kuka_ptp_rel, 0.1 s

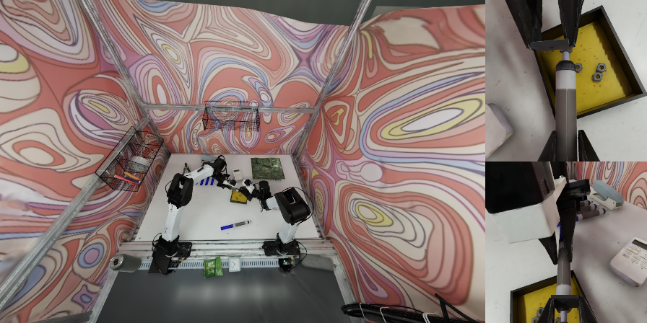R joints 19 101 29 47 -40 -15, 335 -79 87, 46 83 -32, 87 -49 -2, 24. L joints -27 130 102 -51 35 91, 372 -2 57, -14 -57 -81, -86 47 -19, 18. Camera -135 -55 921, 66 -3 -75, -2 -100 3

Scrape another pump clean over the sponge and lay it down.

R: PTP_REL {A1 -0.02, A2 0.91, A3 -0.34, A4 1.22, A5 -0.02, A6 0.00}
R: GRIP(0.0)
L: GRIP(0.0)
